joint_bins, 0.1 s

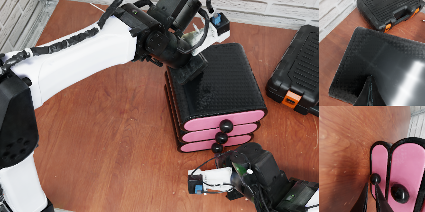R joints 55 75 21 11 14 -67, 220 -67 60, 60 44 -67, 64 23 73, 11. L joints -33 101 88 -40 12 16, 368 16 201, 37 -50 -79, -80 -60 0, 0. Camera -101 24 766, 53 9 -84, 18 -98 1

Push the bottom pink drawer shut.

134 114 131 105 132 142 116 128 128 132 124 128 128 0
